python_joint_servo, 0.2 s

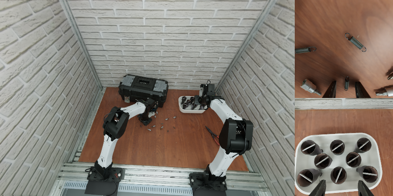R joints -1 108 87 -30 1 1, 504 -316 154, 62 -3 -78, -5 -100 0, 49. L joints -31 126 93 -57 -1 11, 357 90 15, 1 -1 -100, -67 -74 0, 25. Camera -93 37 870, 64 5 -77, 6 -100 -1
right.servo_j([-0.010, 1.877, 1.517, -0.526, 0.019, 0.022])
right.gripper.move(0.049)
left.servo_j([-0.538, 2.193, 1.628, -0.989, -0.009, 0.198])
left.gripper.move(0.025)

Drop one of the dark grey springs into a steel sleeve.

right.servo_j([-0.002, 1.854, 1.545, -0.560, 0.002, 0.002])
right.gripper.move(0.050)
left.servo_j([-0.536, 2.199, 1.629, -0.992, -0.006, 0.202])
left.gripper.move(0.024)
